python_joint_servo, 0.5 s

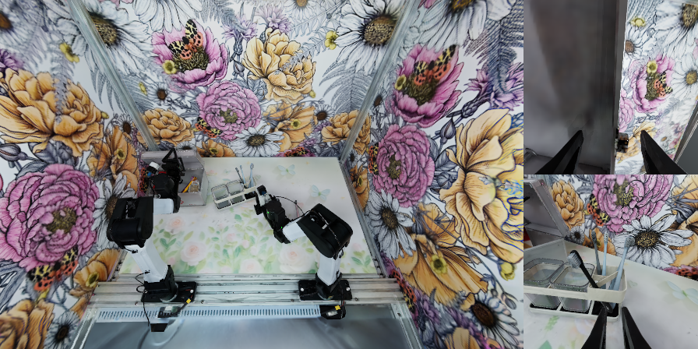R joints 40 104 34 62 16 -3, 379 -44 145, 90 41 -14, 43 -90 10, 18. L joints 4 106 49 73 1 -91, 509 334 273, 96 5 27, -27 0 96, 64. Camera -149 -51 902, 65 -1 -76, -1 -100 0
right.servo_j([0.699, 1.815, 0.598, 1.075, 0.271, -0.056])
right.gripper.move(0.018)
left.servo_j([0.067, 1.858, 0.853, 1.272, 0.016, -1.583])
left.gripper.move(0.064)

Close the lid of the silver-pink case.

right.servo_j([0.647, 1.605, 0.612, 0.617, 0.257, 0.069])
left.servo_j([0.066, 1.697, 1.005, 0.637, 0.013, -1.572])
left.gripper.move(0.065)
